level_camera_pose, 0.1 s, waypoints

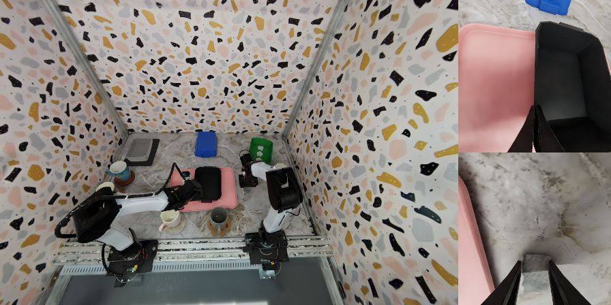R 147 877 490, -2 99 16, 100 0 8, 40. L -148 832 419, 14 76 63, 97 -22 6, 4. Camera 891, 4 76 64, 100 -5 0
R537719372498599516600500508040 L463708355514576563597478506004

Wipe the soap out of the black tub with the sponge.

R537719372499599515600500507034 L463691356516574565596474505000
